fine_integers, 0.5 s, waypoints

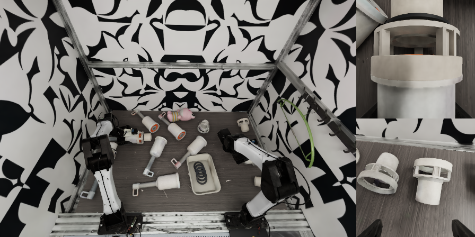R 318 -351 114, 19 -69 -70, -98 -19 -8, 80. L 475 328 42, 22 -51 -83, -97 -1 -25, 71. Camera -91 66 900, 65 -5 -76, -3 -100 4
31834,-35131,11352,19447,-16632,8881,7950,47460,32758,4172,19384,-20569,8094,7068

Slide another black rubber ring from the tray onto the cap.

30738,-37595,9742,17684,-16974,7862,7976,47452,32756,4165,19368,-20587,8095,5676
